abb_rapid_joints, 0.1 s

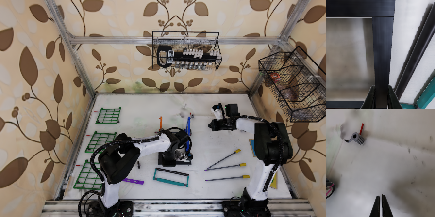R joints 1 112 66 -14 -25 -6, 442 -220 35, 44 44 -78, 32 -89 -32, 2. L joints -52 110 72 -53 1 39, 213 36 33, -1 -2 -100, -100 1 1, 16. Camera -130 63 898, 63 0 -77, 0 -100 0
T_ROB_R: MoveAbsJ [1.4,112.4,66.0,-13.6,-25.0,-6.3], vmax, fine, tool0;
T_ROB_R: g_MoveTo 2.4;
T_ROB_L: MoveAbsJ [-51.8,109.6,72.5,-52.9,0.6,39.4], vmax, fine, tool0;
T_ROB_L: g_MoveTo 15.9;

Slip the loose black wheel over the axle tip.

T_ROB_R: g_MoveTo 2.0;
T_ROB_L: MoveAbsJ [-51.7,109.5,72.3,-52.8,0.8,38.6], vmax, fine, tool0;
T_ROB_L: g_MoveTo 0.0;
